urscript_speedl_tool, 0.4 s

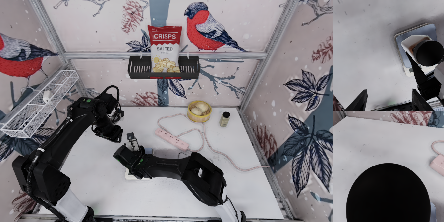R -175 701 415, -24 54 81, 96 1 27, 44. L -254 595 404, 4 99 11, 93 0 -36, 60. Camera 802, -1 71 70, 100 1 0

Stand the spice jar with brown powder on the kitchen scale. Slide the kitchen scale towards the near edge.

speedl(in_tool([0.001, 0.000, -0.001, 0.00, 0.00, 0.01]), a=5) # right
rq_move(104) # right
speedl(in_tool([0.000, 0.000, 0.001, 0.00, 0.00, 0.00]), a=5) # left
rq_move(94) # left
